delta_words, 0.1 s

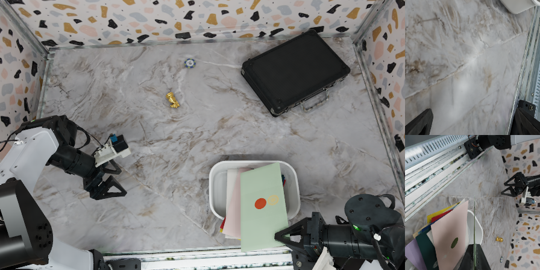R 163 612 22, -81 59 6, -52 -76 41, 1. L -223 743 169, 63 75 -20, 38 -52 -76, 86. Camera 828, 0 93 38, 100 0 0

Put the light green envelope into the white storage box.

R left 1 down 7 away 3 tipaway 0 close 1 L right 0 tipaway 0 open 1
